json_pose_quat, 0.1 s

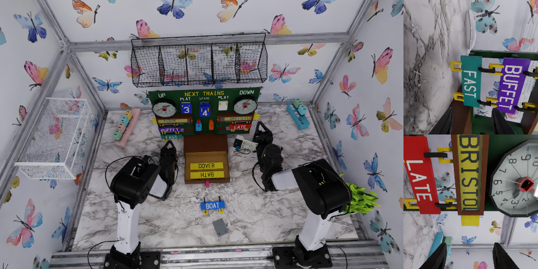R 466 -204 171, 100 0 -1, 1 -1 100, 55. L 461 183 61, 98 1 -21, 21 0 98, 43. Camera -89 36 945, 57 0 -82, -3 -100 -2
{"right": {"position": [0.466, -0.204, 0.171], "rotation": [0.496, 0.505, 0.499, 0.500], "gripper": 0.055}, "left": {"position": [0.461, 0.183, 0.061], "rotation": [0.442, 0.547, 0.551, 0.448], "gripper": 0.043}}

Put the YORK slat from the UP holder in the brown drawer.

{"right": {"rotation": [0.496, 0.506, 0.499, 0.499]}, "left": {"position": [0.462, 0.185, 0.062], "rotation": [0.444, 0.549, 0.550, 0.447]}}
